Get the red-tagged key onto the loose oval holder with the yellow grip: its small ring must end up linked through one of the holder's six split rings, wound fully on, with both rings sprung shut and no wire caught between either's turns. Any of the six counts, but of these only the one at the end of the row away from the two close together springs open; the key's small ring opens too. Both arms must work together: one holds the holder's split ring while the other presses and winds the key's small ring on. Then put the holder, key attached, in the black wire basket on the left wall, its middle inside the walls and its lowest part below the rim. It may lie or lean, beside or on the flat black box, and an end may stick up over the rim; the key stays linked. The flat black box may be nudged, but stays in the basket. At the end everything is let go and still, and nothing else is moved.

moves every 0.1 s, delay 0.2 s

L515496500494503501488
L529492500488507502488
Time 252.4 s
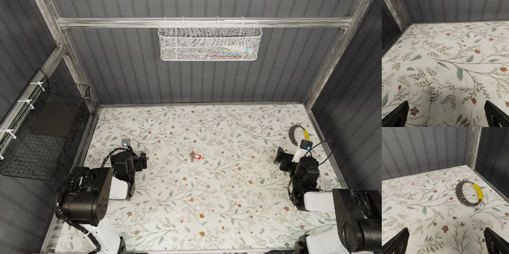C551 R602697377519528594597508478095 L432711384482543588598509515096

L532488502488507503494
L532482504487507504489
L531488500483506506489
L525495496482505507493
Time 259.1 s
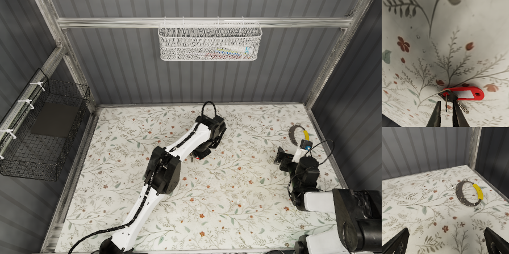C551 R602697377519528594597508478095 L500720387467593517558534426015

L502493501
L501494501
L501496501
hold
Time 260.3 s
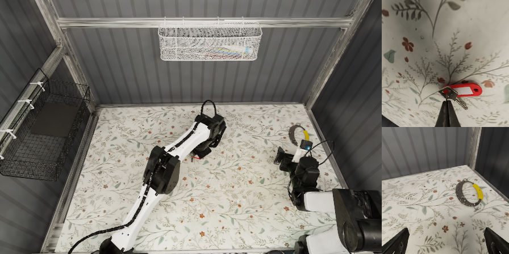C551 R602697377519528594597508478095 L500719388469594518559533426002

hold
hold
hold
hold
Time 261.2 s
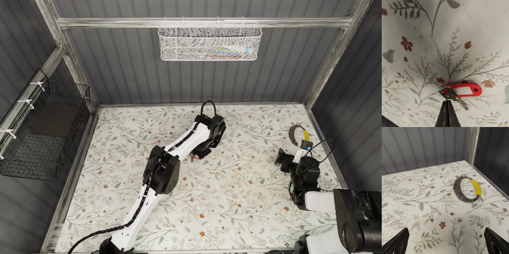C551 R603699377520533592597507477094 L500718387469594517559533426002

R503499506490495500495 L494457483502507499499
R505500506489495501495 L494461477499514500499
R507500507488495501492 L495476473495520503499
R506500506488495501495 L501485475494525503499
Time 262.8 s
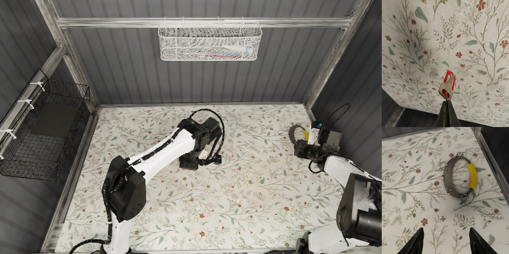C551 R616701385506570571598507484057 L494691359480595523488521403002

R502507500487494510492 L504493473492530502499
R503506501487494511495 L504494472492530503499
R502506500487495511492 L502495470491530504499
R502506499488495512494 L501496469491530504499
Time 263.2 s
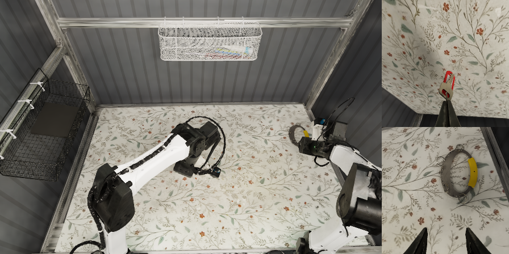C551 R620702387500578563598512485047 L494686351485596524461516409002

R500507498488495512492 L500496469491530504499
R501507498488495513495 L500495469491530505499
R500506498488495514492 L500495469491530505499
R500506498489496514494 L500495469491530505499
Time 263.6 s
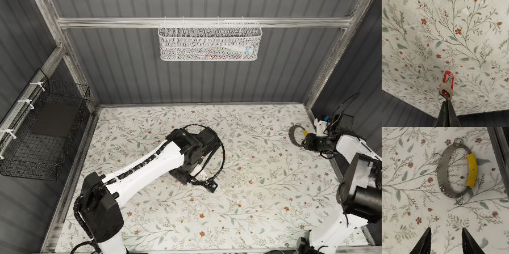C551 R623703389492583555597519485038 L493682343489597523437512423002

R499506497489496515492 L498496468491530505499
R498507496489496515494 L498496469491529505499
R496505495491497513500 L499499476492522504499
R496508495493497511490 L500501479492519504499
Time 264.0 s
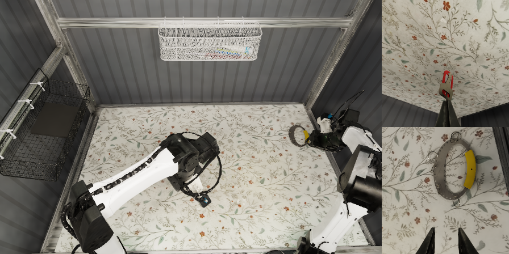C551 R627704391484586548595527485029 L493678335493597523418507443002

R496510496494497510491 L500503481493517504499
R498511499495497509495 L501504481493516504499
R498510500496498508500 L500503482494514504499
R497508499497498507500 L500503485494511503499
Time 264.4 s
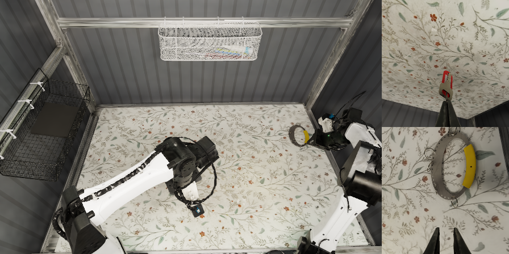C551 R628706392478587543593532484018 L492676330495597522409504458002

R496506499498498506500 L500503487494510503499
R497506500498498506500 L501504487494510503499
R498507501498498505500 L501503486494510503499
R498506501498498505500 L501504487494509503499
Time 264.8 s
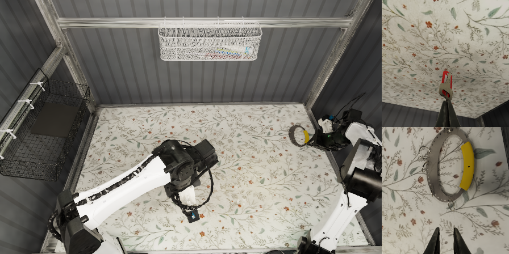C551 R629709392476588541593534483018 L492675327496598521406503467002

R496504499499498505500 L501505489494507503499
R495502497499498505500 L501506492494505503499
R495501497499498505500 L502507493495504503499
R495501497499498505500 L502507494495503503499
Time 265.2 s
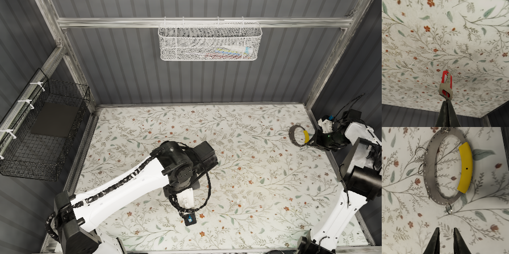C551 R630710393475588541592534483018 L491674325497598521404502473002

R494501497499498505500 L502507494495502502499
R495501497499498504500 L502506495495502502499
R496501498499499503500 L502506497496501502499
R497500499 L501505498497501502499
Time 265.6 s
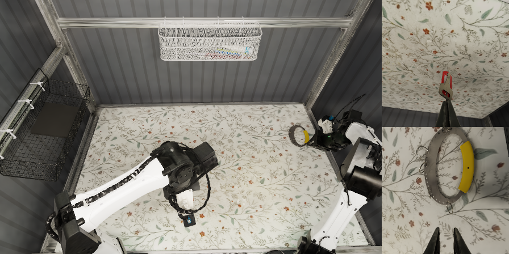C551 R630710393473587541592536484018 L491674324497598519403502475002

L501503500
hold
hold
hold
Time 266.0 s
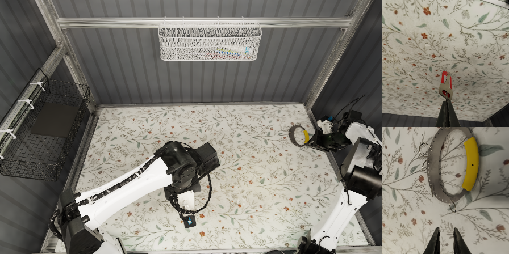C551 R629711393471587540591538484018 L492676323495599516403499476002

R502506503500500499495
R503511506501500498495
R503515508
R504515509503500497500
R503512508503500497500
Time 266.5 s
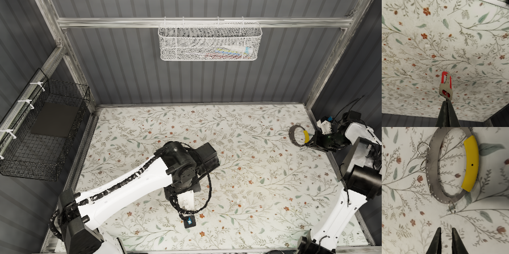C551 R629712393470587540591538484014 L492676323495599516403499476002

R501511507502500497500
R499513505
R499515503
R498515502
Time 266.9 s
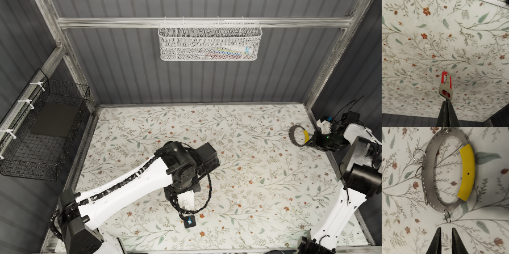C551 R630714396472586542592537485014 L492676323495599516403499476002

R497513502
R497511502
R496511502
R495510501
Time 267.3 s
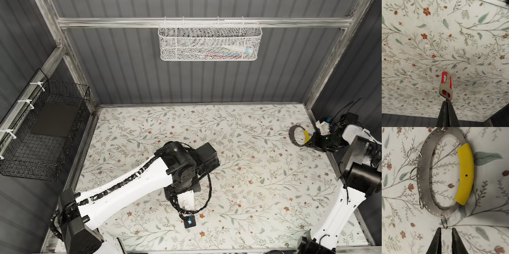C551 R631717397472586543592537485014 L492676323495599516403499476002

R495509500
R495508499
R496508499
R496507499
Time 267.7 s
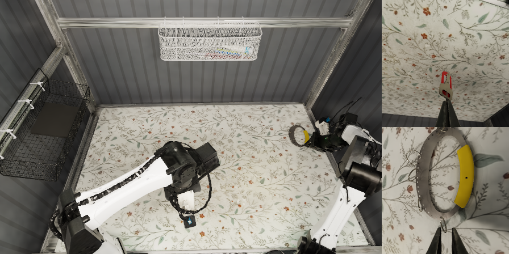C551 R631717397472586543592537486014 L492676323495599516403499476001

R499505499
R501503499
R502502499
hold
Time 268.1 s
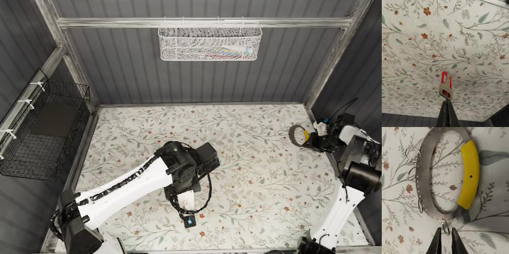C551 R630719397473586542592536485014 L492676323495599516403499476001

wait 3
R500500499
R500501500
hold
hold
R500500500501500500486
R500499500501500500486
